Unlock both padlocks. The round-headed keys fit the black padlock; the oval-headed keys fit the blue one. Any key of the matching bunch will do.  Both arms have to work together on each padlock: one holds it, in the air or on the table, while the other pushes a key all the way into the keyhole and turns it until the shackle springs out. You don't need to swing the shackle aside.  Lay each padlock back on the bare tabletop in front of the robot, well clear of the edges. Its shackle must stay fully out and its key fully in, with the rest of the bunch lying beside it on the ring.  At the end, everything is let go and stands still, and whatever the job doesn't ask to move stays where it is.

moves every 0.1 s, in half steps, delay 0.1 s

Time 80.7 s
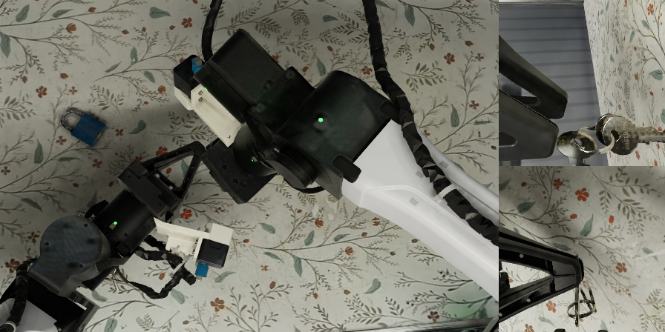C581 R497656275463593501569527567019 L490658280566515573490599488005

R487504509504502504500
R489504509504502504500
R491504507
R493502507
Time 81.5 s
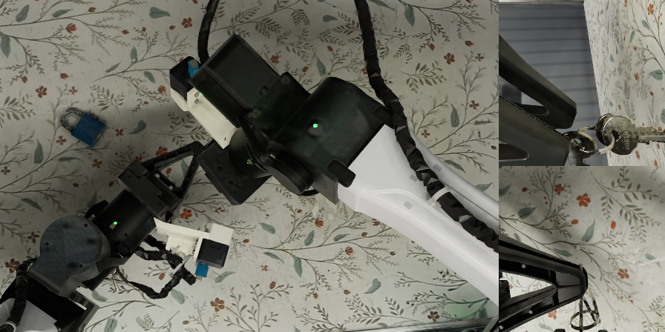C581 R496657276462592503569527567019 L490658280566515573490599488005

R496500504
hold
hold
hold
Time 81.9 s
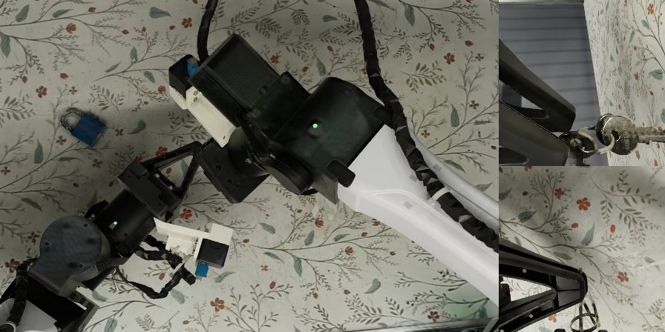C581 R495657276461592503569527567019 L490658280566515573490599488005

hold
hold
R498502502
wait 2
R498498502500500502480
R498496502500500502480
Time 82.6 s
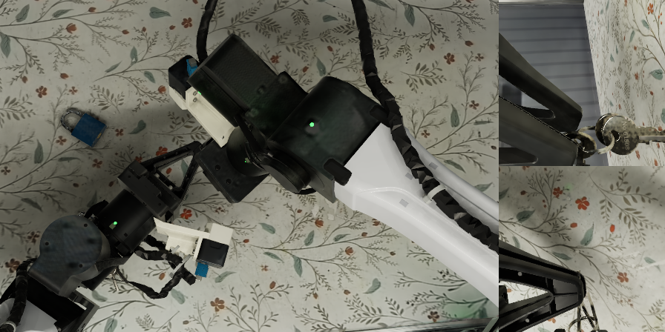C581 R495658276462592503570527567012 L490658280566515573490599488005

R498496502500500502494
R500498504
R500496504
R500498504
R500498504
R500498504
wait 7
L500500500500500500514
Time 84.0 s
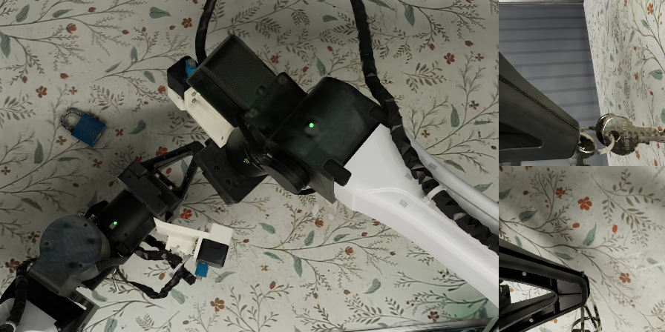C581 R495658276461592502569527567001 L490658280566516573490599488005

L500500500500500500513
L500500500500500500508
hold
hold
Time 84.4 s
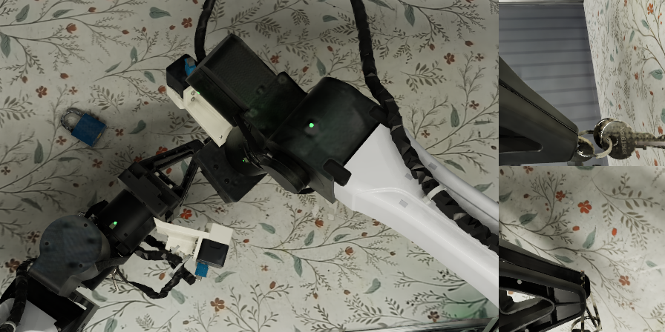C581 R494658276461592503569527567001 L490658280566516573490599488017

hold
L482498482
L462494461
R520502474497500506500 L448504465485498509540
R538504454494500517500 L448520479470498521540
R536500454493500515500 L452544502455498532522
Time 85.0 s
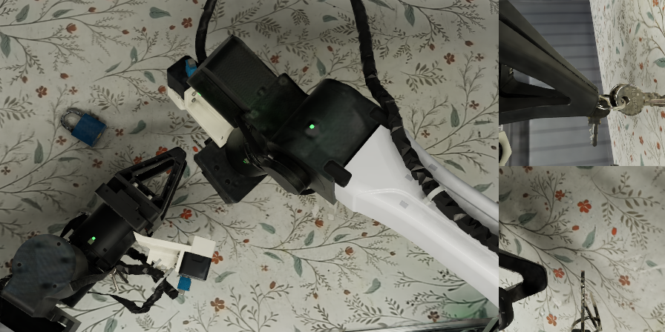C581 R497660274461592502569528567001 L482653277564514576491599489056

R516484474496500516500 L453568512443498537500
R488476497501498516500 L453584516435500540500
R489488495499498510500 L453588508433500540500
R495492492499498508500 L452582504435502540500
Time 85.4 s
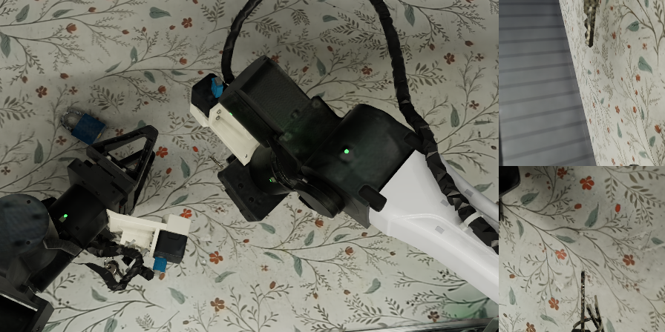C581 R500659271457590502568531566001 L475655282557536574479593471058

R497494492497498506500 L454580502435502538500
R499494492 L450580501435502538500
R499494494 L447576497435502536500
R502496496 L447570495437500536500
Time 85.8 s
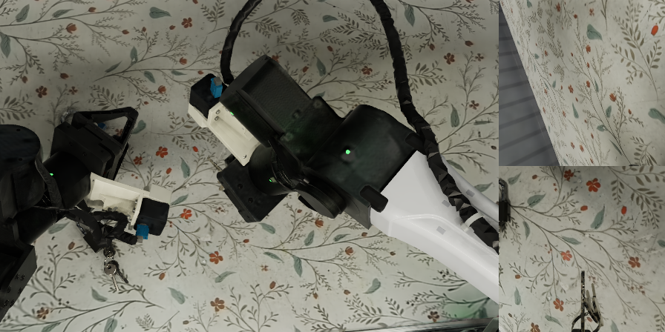C581 R499658271455589500567533566001 L467661287546562563465578449058

L447566493437500534500
L445564491437498536500
L439564490437496538500
L435562488437496538500
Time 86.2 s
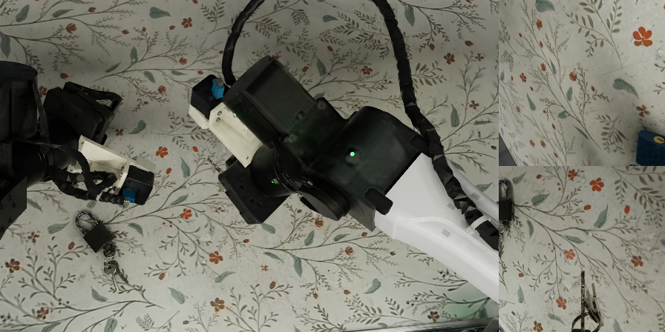C581 R499658270454589500567534566001 L459666292534581547456558431058

L432560486437496538500
L449550475448498529500
L453546470450498529500
L457544466452500527500
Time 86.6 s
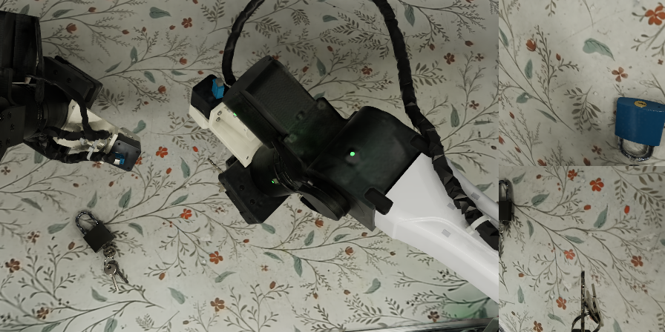C581 R499658270454589500567534566001 L452671297521593530452537420058

L456540476454498526500
L463536471462498520500
L467532465463498517500
L471530467465500517500
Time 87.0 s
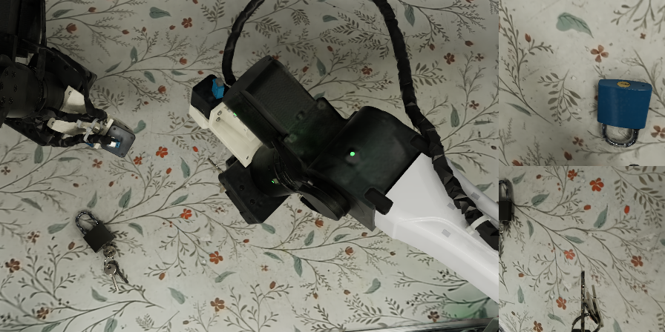C581 R499658270454589500567534566001 L447674298512597519451523416058

L471528473465500517500
L473530472465500515500
L473530468465500515500
L473528468465500515500
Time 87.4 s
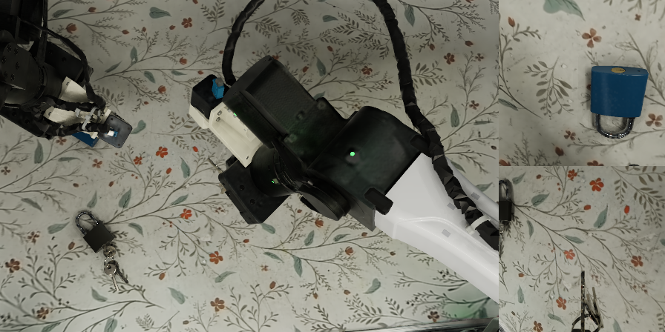C581 R499658270454589500567534566001 L445675300507599513451515414058

L475526466467500513500
L481524466471500511500
L484522461475500508500
L488520461477502508500
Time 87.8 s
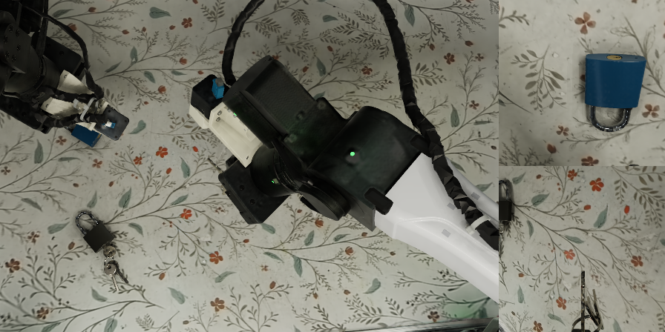C581 R499658270454589500567534566001 L443676301503600508451508413058

L490520463476502506500
L491520465478502506500
L491520465478502506500
L493516469480502506500
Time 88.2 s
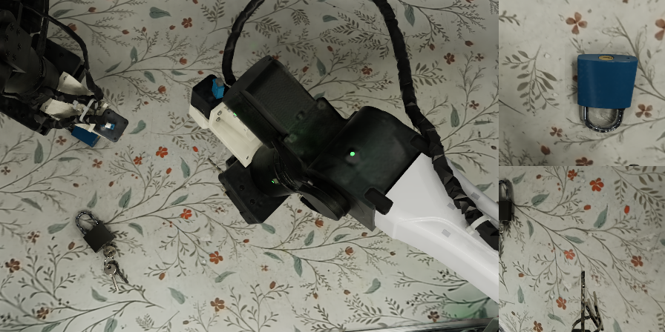C581 R499658270454589500567534566001 L442677300502600505451506413058

L494510474484502503500
L496502482490500501500
L499500488
L499500494
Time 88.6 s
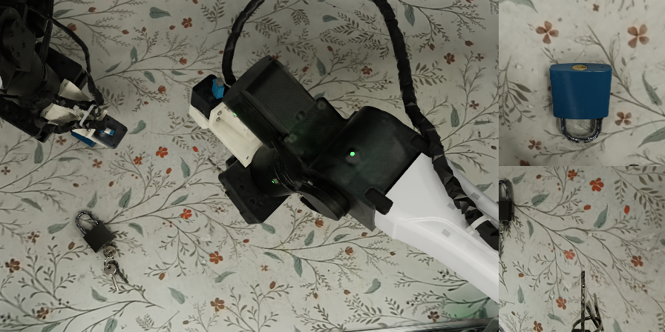C581 R499658270454589500567534566001 L441679296500600498450498413058

hold
hold
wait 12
L518512494
L529522487
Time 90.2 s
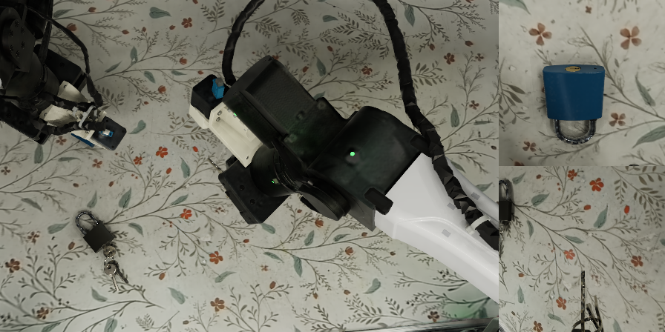C581 R499658270454589500567534566001 L441679296500600498451498413058

L537528483
L534532481
L527526487
L519524492502496500500
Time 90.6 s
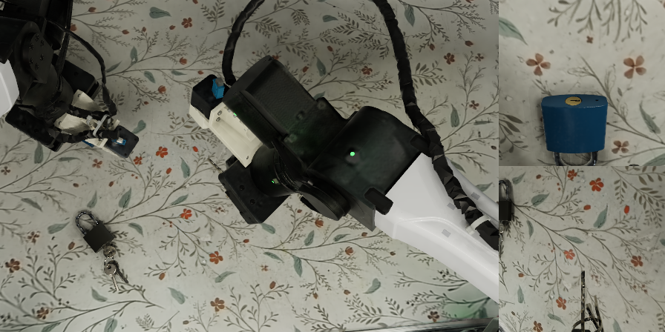C581 R499658270454589500567534566001 L445683294500600497450497413058

L515518493
L514518495
L509520493
L507524491
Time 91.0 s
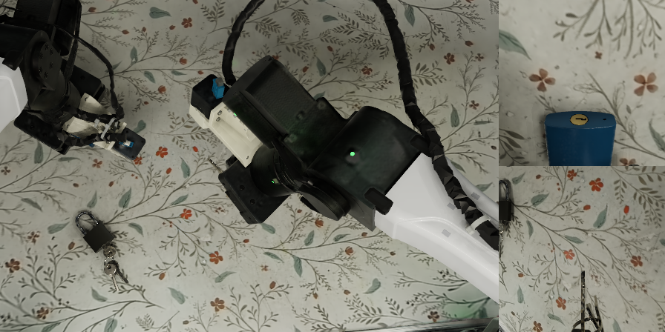C581 R499658270454589500567534566001 L446685294500600499452499413058

L507528491
L507524491
L507520491
L507516489
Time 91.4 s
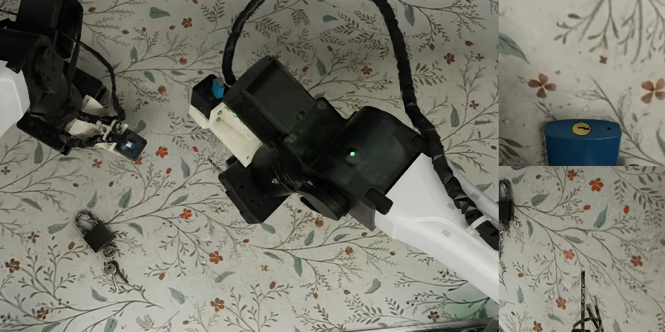C581 R499658270454589500567534566001 L446687294500600499452499412058

L507514489
L507514487
L507514487
L505512487
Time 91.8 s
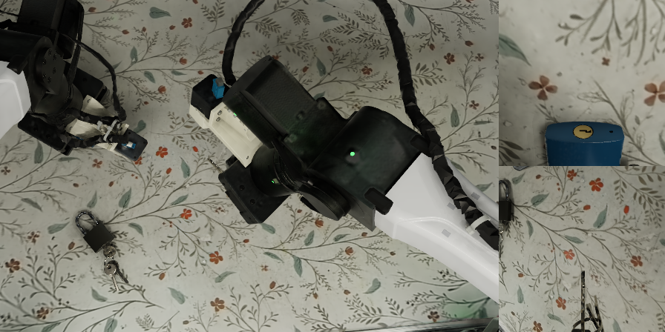C581 R499658270454589500567534566001 L446687294500600499452499412058

L503508494
hold
hold
hold
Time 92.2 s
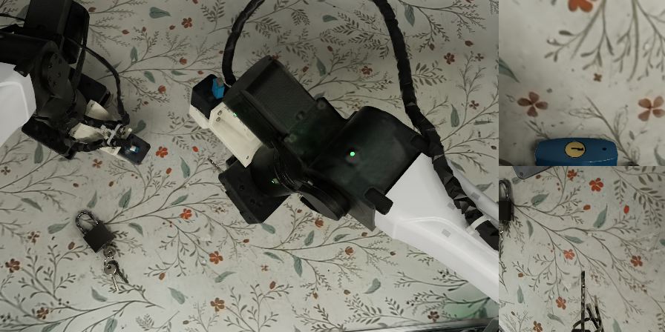C581 R499658270454589500567534566001 L447688293500600498452498412058

hold
L500500500500498500460
L500500500500500500460
L500500500500500500461
L500500500500500500463
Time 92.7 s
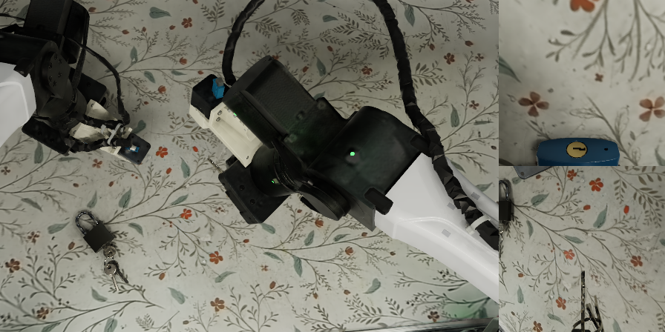C581 R499658270454589500567534566001 L447688293500600498452498412038

L500500500500500500463
L500500500500500500463
L500476500
L500452500
L508436499513504491490
L516422502526506481490
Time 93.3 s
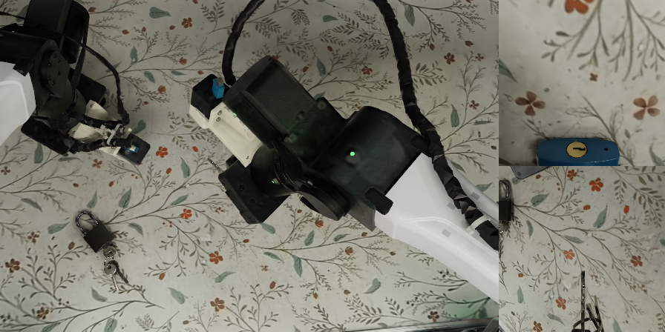C581 R499658270454589500567534566001 L447688293500600497452497412038

L528420501540510472490
L539422508547512465490
L550432517551514463490
L557438525553514463490
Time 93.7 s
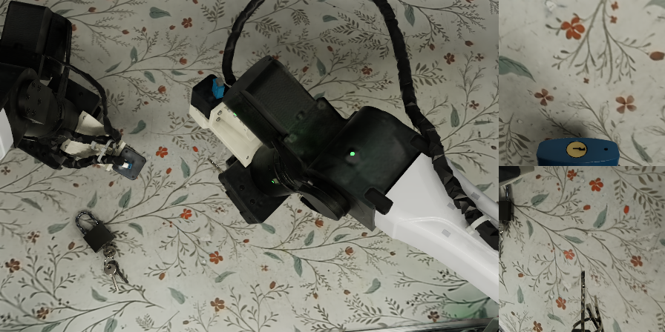C581 R499658270454589500567534566001 L450680289510599509450513414038

L561440526555516463490
L565434530557516461490
L567428532558516458490
L567424534560516458490
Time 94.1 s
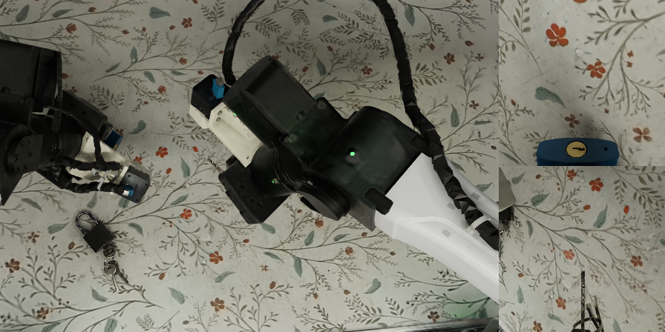C581 R499658270454589500567534566001 L457677287528592527450538422038

L567420534562514458490
L570416536562514458490
L570412538564514456490
L570406538566514456490
